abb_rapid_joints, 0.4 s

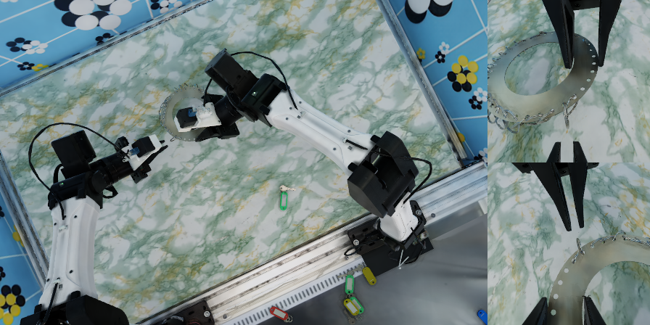R joints 25 130 104 -36 -48 -47, 420 31 97, -3 80 -60, 99 -4 -11, 27. L joints -5 120 84 -34 55 72, 430 127 89, 11 -83 -55, -99 -8 -9, 9. Camera 281 -23 815, 4 -2 -100, -42 -91 0
T_ROB_R: MoveAbsJ [25.3,130.1,104.0,-36.4,-47.7,-47.2], vmax, fine, tool0;
T_ROB_R: g_MoveTo 27.1;
T_ROB_L: MoveAbsJ [-4.9,119.9,84.3,-34.1,55.0,72.4], vmax, fine, tool0;
T_ROB_L: g_MoveTo 9.1;

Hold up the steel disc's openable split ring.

T_ROB_R: MoveAbsJ [25.4,129.3,103.9,-36.5,-48.1,-47.2], vmax, fine, tool0;
T_ROB_R: g_MoveTo 0.0;
T_ROB_L: MoveAbsJ [-4.9,119.2,85.1,-35.0,55.8,73.3], vmax, fine, tool0;
T_ROB_L: g_MoveTo 8.7;
